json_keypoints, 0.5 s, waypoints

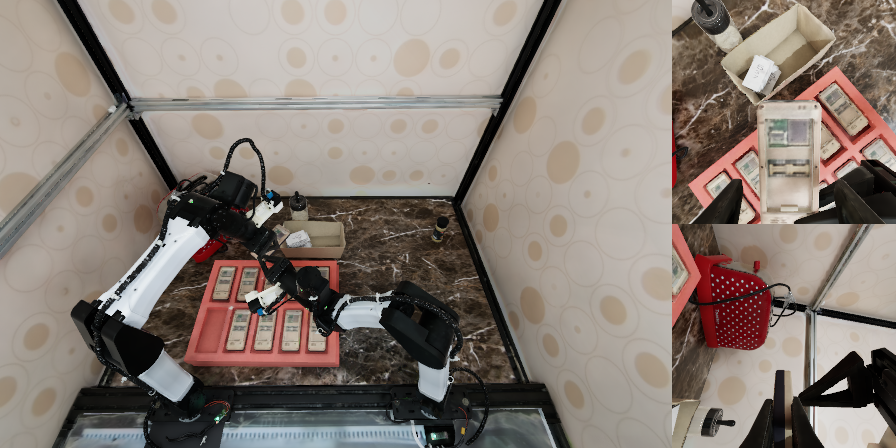R 302 131 221, 64 77 1, -16 12 98, 14. L 342 124 263, 38 -30 -87, -64 -77 -1, 64. Camera -129 -55 885, 64 -1 -77, -1 -100 0
{"right": {"points": [226.0, 37.9, 219.9, 305.1, 128.6, 204.7, 299.5, 132.6, 238.2]}, "left": {"points": [296.9, 160.2, 367.7, 315.7, 91.7, 262.2, 369.1, 156.2, 263.1]}}

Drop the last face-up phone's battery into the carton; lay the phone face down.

{"right": {"points": [225.4, 37.7, 217.8, 302.9, 129.4, 208.4, 299.8, 131.9, 228.0]}, "left": {"points": [300.8, 154.6, 343.6, 316.8, 88.5, 236.2, 369.8, 153.7, 236.8]}}
